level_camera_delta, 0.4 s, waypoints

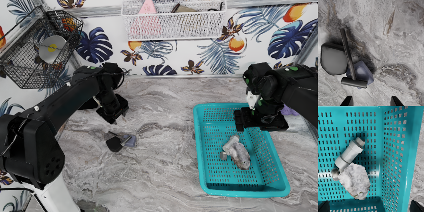R 267 523 299, 10 99 9, 99 -10 -7, 89. L -212 559 395, 0 100 9, 66 -7 75, 41. Camera 692, -7 78 62, 100 9 0

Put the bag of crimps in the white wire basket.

R481514489488499502499 L490516483487492499499
